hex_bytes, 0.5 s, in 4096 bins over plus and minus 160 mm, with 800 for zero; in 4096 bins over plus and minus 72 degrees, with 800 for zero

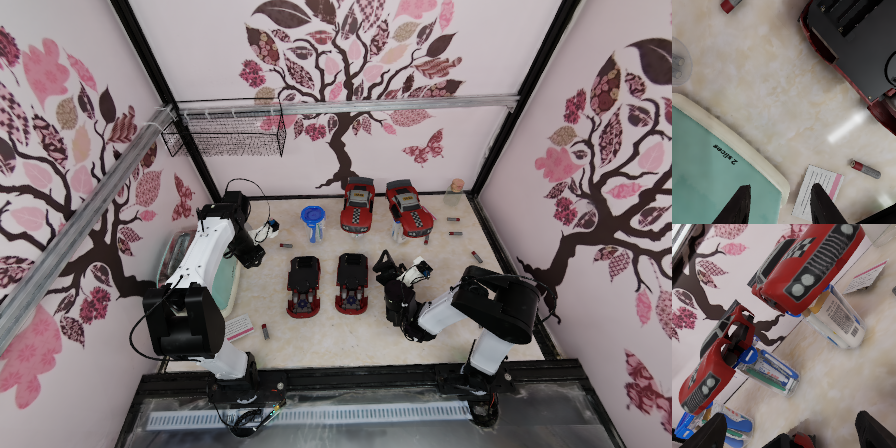R 160 718 465, 10 9 99, 67 73 -13, 80. L -268 679 452, 0 98 18, 72 12 -68, 40. Camera 860, -2 76 65, 100 3 0

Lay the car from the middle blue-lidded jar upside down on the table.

3E5427881874813B5422B80080080080080080093E
